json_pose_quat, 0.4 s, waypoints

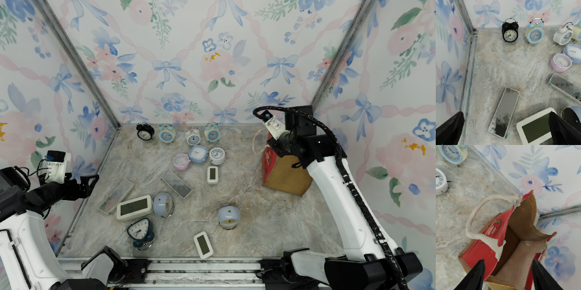R 377 -270 312, 73 -4 -69, 44 -74 51, 51. L 243 410 261, 80 -6 -60, -7 -100 0, 92. Camera -46 -48 796, 63 0 -78, 0 -100 0
{"right": {"position": [0.377, -0.270, 0.312], "rotation": [0.159, 0.860, 0.321, 0.362], "gripper": 0.051}, "left": {"position": [0.243, 0.410, 0.261], "rotation": [0.017, 0.894, -0.032, 0.447], "gripper": 0.092}}

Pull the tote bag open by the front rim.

{"right": {"position": [0.345, -0.318, 0.304], "rotation": [0.178, 0.793, 0.554, 0.181], "gripper": 0.052}, "left": {"position": [0.243, 0.409, 0.261]}}
